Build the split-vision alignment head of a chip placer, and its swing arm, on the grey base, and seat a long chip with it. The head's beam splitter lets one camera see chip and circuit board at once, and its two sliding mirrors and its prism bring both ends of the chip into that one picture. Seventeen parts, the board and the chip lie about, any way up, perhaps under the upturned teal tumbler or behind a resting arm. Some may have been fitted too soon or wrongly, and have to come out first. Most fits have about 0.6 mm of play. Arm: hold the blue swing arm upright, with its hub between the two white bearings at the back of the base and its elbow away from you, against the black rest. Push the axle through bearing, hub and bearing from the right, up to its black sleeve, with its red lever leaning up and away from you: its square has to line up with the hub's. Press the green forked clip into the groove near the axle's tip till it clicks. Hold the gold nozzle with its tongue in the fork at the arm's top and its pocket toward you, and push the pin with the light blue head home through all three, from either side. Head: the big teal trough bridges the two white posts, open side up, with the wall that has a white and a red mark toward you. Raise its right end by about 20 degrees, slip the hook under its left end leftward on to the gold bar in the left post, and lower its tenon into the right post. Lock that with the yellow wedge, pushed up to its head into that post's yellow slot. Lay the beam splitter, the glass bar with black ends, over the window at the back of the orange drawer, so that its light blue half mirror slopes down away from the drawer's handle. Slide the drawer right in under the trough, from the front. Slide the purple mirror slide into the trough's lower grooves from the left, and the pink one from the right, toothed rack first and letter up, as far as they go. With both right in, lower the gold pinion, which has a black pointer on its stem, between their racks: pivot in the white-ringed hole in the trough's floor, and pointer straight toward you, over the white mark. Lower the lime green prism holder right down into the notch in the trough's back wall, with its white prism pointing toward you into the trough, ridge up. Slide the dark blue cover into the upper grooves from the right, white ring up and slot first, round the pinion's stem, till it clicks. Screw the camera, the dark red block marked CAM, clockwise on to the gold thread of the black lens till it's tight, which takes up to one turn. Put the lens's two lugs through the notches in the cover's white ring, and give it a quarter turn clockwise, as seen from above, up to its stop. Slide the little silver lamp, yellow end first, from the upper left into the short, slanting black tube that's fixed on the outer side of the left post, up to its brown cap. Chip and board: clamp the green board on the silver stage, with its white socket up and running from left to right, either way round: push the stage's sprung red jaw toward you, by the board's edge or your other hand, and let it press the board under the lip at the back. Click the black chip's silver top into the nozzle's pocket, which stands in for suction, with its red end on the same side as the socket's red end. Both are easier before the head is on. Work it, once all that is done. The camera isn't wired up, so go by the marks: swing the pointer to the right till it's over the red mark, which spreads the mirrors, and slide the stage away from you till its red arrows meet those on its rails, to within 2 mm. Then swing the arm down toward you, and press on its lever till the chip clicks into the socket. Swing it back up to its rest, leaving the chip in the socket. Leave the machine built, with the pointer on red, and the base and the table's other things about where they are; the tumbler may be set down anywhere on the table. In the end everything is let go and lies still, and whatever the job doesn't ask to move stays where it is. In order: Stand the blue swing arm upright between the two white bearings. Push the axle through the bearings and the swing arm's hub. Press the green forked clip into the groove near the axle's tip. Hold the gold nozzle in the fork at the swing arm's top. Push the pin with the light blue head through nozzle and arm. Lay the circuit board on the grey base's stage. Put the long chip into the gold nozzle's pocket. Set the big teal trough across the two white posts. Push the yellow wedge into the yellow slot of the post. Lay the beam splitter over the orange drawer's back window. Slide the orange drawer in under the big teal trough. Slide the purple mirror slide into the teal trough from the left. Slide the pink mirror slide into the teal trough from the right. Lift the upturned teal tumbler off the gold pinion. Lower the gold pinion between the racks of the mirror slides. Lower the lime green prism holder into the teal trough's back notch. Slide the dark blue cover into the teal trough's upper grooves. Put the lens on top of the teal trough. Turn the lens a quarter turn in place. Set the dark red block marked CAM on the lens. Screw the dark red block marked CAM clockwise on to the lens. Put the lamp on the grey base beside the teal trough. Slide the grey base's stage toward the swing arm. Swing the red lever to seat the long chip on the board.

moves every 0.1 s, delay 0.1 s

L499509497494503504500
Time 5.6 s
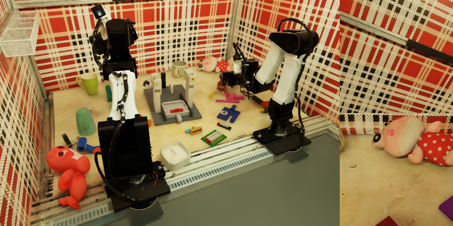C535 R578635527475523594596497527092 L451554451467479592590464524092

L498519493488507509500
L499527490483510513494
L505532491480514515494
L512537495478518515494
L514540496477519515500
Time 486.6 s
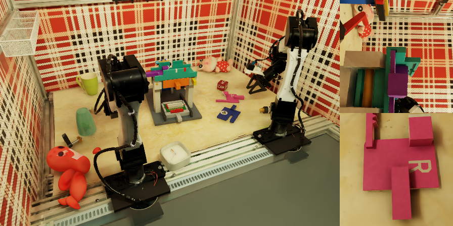C535 R601648507432573503507503600049 L475611468552501585501400500031

R505499501502498504500
R504499500501498504500
R505499500501499504500
R504499500501499504500
R501498498500499504500
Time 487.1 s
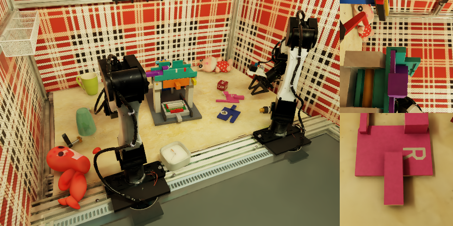C535 R604650509432573504505499600049 L475611468552501585501400500031

R499496498499499504500
R497495498499500504500
R497495497499500504500
R497495496498500504500
R497495496498501504500
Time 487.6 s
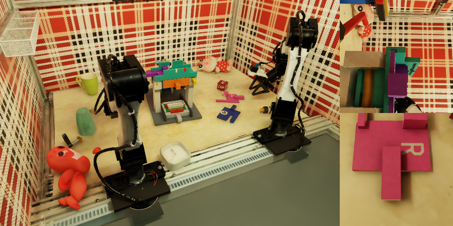C535 R605651509432573504504498600049 L475611468552500585501400500031

R497495496497501504500
R497496496498501503500
R497497497
R498499498
hold
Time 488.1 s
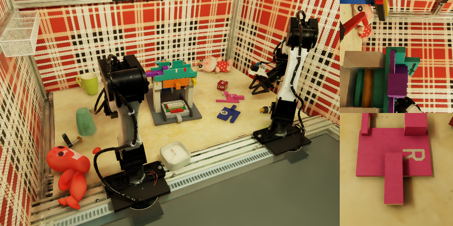C535 R604650508429571504505499600049 L475611468552500585501400500031

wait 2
R494506499
R489511499499499500500
R484516500
R482519503
R487516504
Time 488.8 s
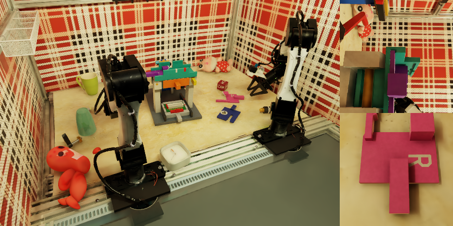C535 R601652507429570502504500600049 L475611468552500585501400500031

R490515505
R491514506
R490514504
R491512503
R492511504
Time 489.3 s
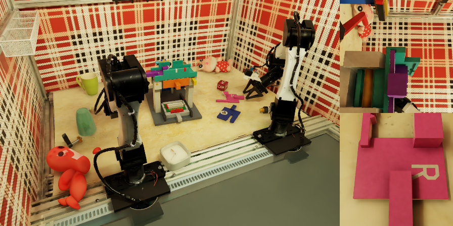C535 R597656508429570502503501600049 L475611468552500585501400500031

R493510504
R492511504
R491511503
R493510503
R495508503
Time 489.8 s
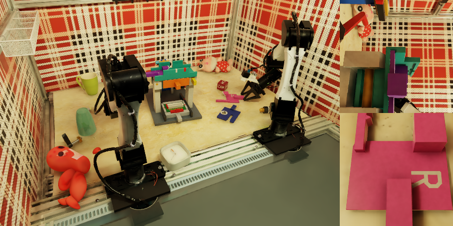C535 R595658508429570502504501600049 L475611468552500585501400500031

R497506503
R497505502
R497505501
R497505501
R498504501
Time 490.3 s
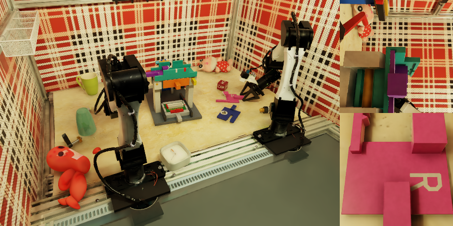C535 R594660508429570503504500600049 L475611468552500585501400500031

R499502501
hold
hold
hold
hold
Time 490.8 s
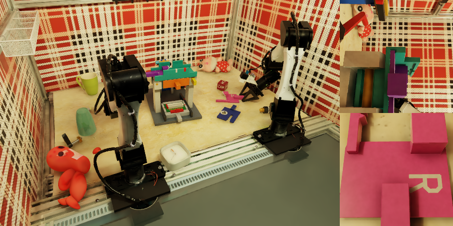C535 R594660509429570503505500600049 L475611468552500585501400500031

R500500500500500500460
R500500500500500500460
R500500500500500500470
R500500500500500500484
R500500500500500500484
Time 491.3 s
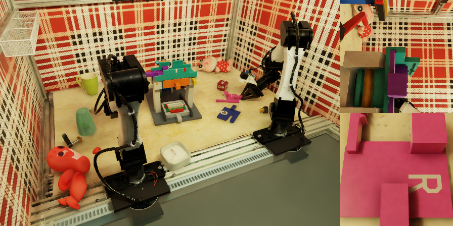C535 R594660509429570503505500600018 L475611468552500585501400500031

R500500500500500500484
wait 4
R499486499 L511482500499501504500
R497472499500499500490 L522463499498501509500
R486454494500495500490 L532447499498502513500
R475439493502492500490 L536446501496501515500
R471439490502492500490 L534478502489498512500
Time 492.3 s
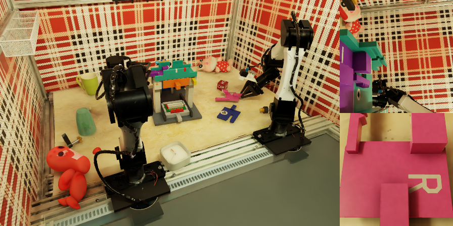C535 R591654508429570501502500600018 L483594466555499583511401491031

R472445487499493500490 L533505504484496511500
R477453486497495501490 L531518503484495510500
R477455487497495501490 L530522503487495511500
R477454487498495501490 L529519502492495512500
R476452488499495501490 L529519502495495513500
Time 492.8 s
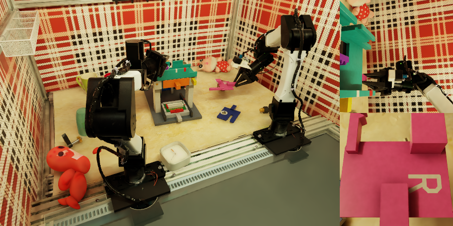C535 R579636504429570492489500599018 L501592465557516581525403501031

R476451488500495501490 L526523503497495513500
R477451488500495501490 L524528504498495513500
R477451487499495501490 L521534505498495513500
R475452487499495501490 L512527505498495510500
R473454485499495502490 L503516506499495506500
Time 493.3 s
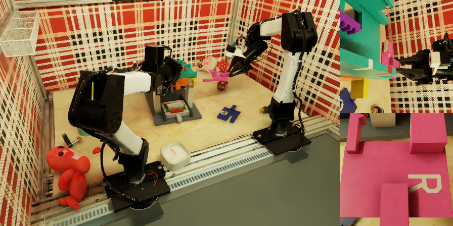C535 R570622502430570486480500598018 L513601463554526580538408504031

R473457485500495502490 L498503506501496503500
R474467485500497502490 L498501504501497502500
R475476487 L500501503
R478484489 L501502502
R478485492502501502490 L501502502
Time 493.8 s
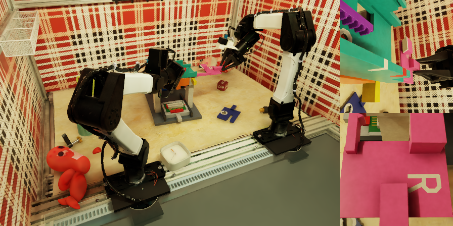C535 R560614497432571481474502597018 L513603464550527582541409505031

R474487492502500504490
R474488493501498505490
R471489492500498507490 L501498500
R468489491500497508490 L501498500
R465488490500497509490
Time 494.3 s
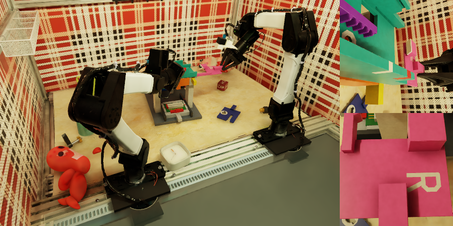C535 R561614497437576484478502597018 L513604465549528582542409506031

R463487489499496511490
R460486488499496512490
R459485487498496514490
R460484487498495515490
R460482487498495516490
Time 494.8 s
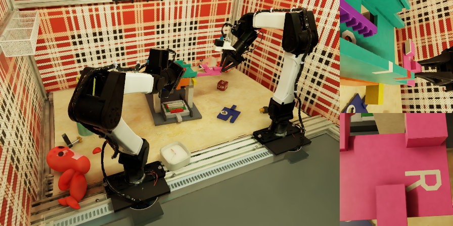C535 R560615497441580486479502598018 L513604465549528582542409506031

R460481487498494517490
R460480486497494518490
R460480486497494518490
R460480486497495518490
R460480486497494518490
R460479486497494518490
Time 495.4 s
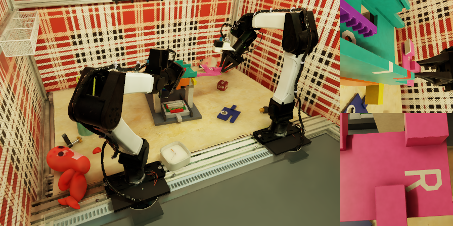C535 R560616497442580486480502598018 L513604465549528582542409506031

R460479487498494518490
R460479486498494518490
R460479486497494518490
R460479486497494518490
R460479486497494518490
R500500500500500500490
hold
R498499499
R497499500
R497499500
R501499502
R505498504
R506494504
R506490504
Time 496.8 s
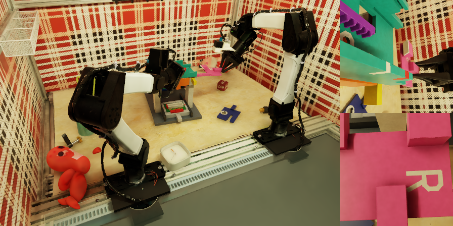C535 R561616497443581485479503598018 L513603465549528583542409506031

R505484504
R503479505503500502490
R502479504503500502490
R502481503
R502486503
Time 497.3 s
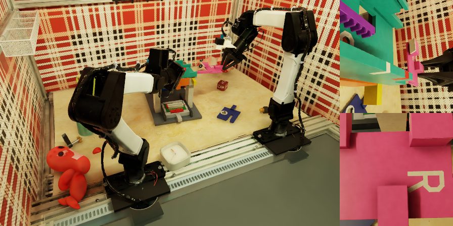C535 R561612497443581485479503598018 L513603465549528583542409506031

R502489503
R502492503
R502493504
R502493504
R502493505
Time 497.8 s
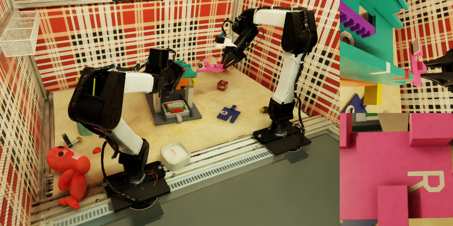C535 R562611497443580485479504598018 L513603465549528583542409506031

R502493504
R501495503
R500498501
hold
hold
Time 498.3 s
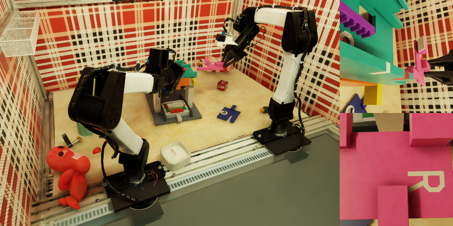C535 R562610498442580486479502598018 L513603465549528583542409506031

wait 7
R494500498500499499490
R489500496501498498490
R484500496502498496490
R482501496502498495490
R483503498503499495490
R486505500503501495490
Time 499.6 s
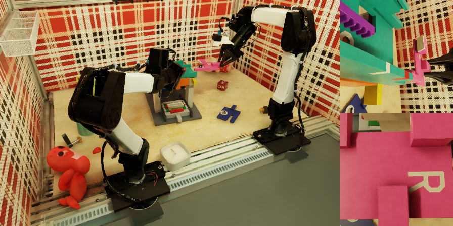C535 R557609496443580484475501597018 L513603465549528583542409506031

R490506502502502496490
R492506503502503496490
R493506503503503496490
R493507503503502496490
R494507503503502496490
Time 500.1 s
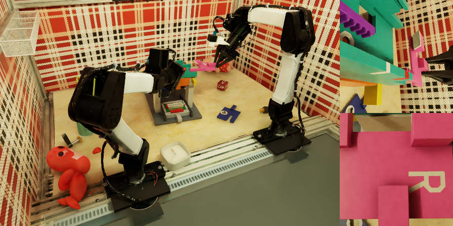C535 R552609494443581483474502597018 L513603465549528583542409506031

R494508503503502496490
R494508502502502496490
R495508503503502496490
R495508503503502496490
R495508503503501496490
R495508503503501496490
R495508503503501496490
R495508503503501496490
R495508503503501496490
R495508503503501496490
R495508503503501496490
R495508503503501496490
R495508503503501496490
R495508503503501496490
R495508503503501496490
R495508503503501496490
R498506504502501497490
R500503505501501498490
R502500505501501499490
R504497504500501500490
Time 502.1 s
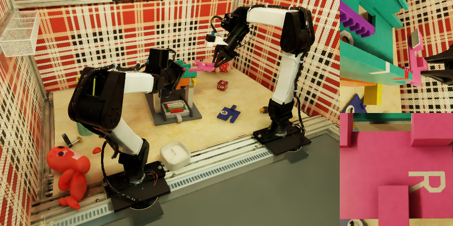C535 R551609494444581483475503597018 L513603465549528583542409506031

R502497506
R501498507
R499500507
R499502506
R498502504501499499490
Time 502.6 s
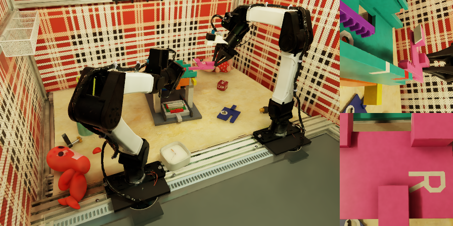C535 R551608496444581484476502597018 L513603465549528583542409506031

R498502502
R499503501502499498490
R499505501503500497490
R500506501503500497490
R500506501504500496490
R500507501504500496490
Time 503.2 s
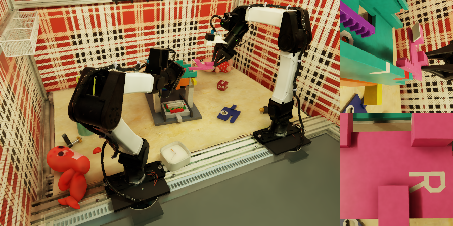C535 R551608496444581484475502597018 L513603465549528583542409506031

R501508500503501496490
R501507500503501497490
R501507499502501497490
R501506500502501497490
R502505500503501497490
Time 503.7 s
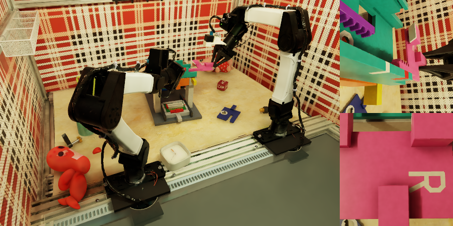C535 R550609496445582484474502597018 L513603465549528583542409506031

R502504500503501497490
R502504500502501497490
R502504500502501498490
R502503500502501498490
R502501500
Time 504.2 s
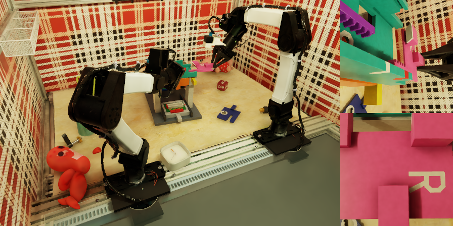C535 R550611496447583484475502597018 L513603465549528583542409506031

R501498500
R500497500
R500498500
hold
hold
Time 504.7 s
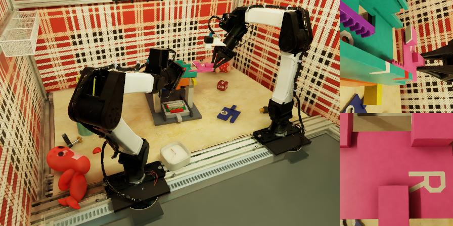C535 R551610496447584486475500597018 L513603465549528583542409506031

hold
R500501499
R499501498
R499502497
R498502497
R498501497
R498500497
R497499497
R497499498
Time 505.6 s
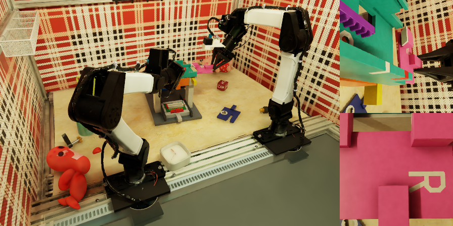C535 R550611495447584485475501597018 L513603465549528583542409506031

R496499498
R497500498
R497500498
R496499499
R496499499
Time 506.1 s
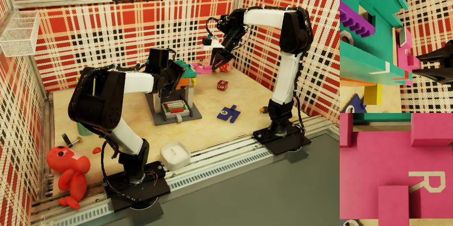C535 R548612494447584485475501597018 L513603465549528583542409506031

R496499499
R497500499
R497499500
hold
hold
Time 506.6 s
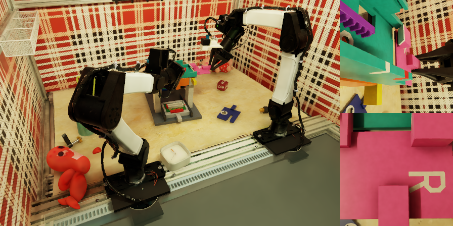C535 R547612493447584486475501597018 L513603465549528583542409506031

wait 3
R499499500
hold
R498499500
hold
hold
R499500500
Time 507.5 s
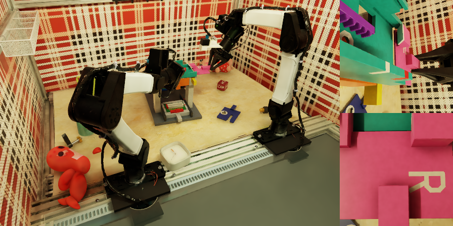C535 R546612493447584486475501597018 L513603465549528583542409506031

R498499500
R498499500
R498500500
R498499500
R498500500
hold
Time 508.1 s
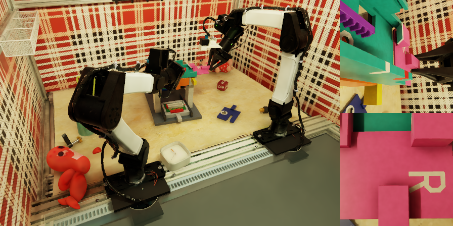C535 R546611493447584486475501597018 L513603465549528583542409506031

R498500500
R498500500
R498500500
R498500500
R497500500
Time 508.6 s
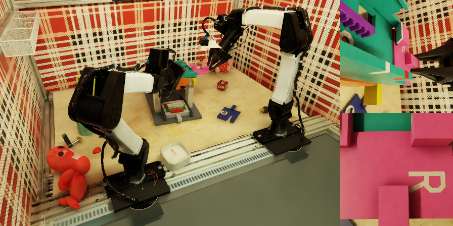C535 R545611493447584486475501597018 L513603465549528583542409506031

R497500499
R496500499
R496500499
R495500499
R496500499
R496500499
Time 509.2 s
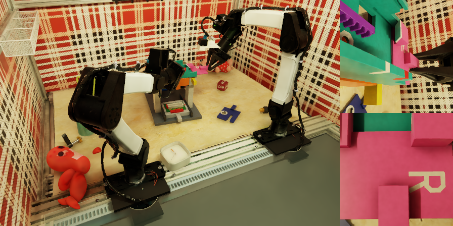C535 R544611492447584487475500597018 L513603465549528583542409506031

R497500500
R498500500
hold
hold
hold
hold
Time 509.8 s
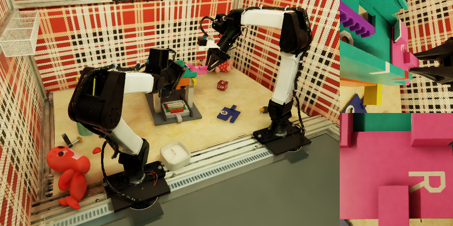C535 R543611492447584487475500597018 L513603465549528583542409506031

hold
hold
hold
hold
hold
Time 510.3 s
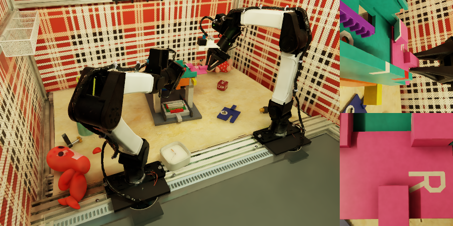C535 R543611492447584487475500597018 L513603465549528583542409506031

hold
R497500499
R494500498
R492500498
R490500498
R493500498
R494500498
R494500498
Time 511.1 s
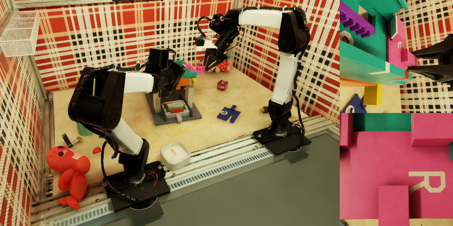C535 R541611492447584486475501597018 L513603465549528583542409506031

R495500499
R496500499
R498500500
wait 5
R496500499
R493500499
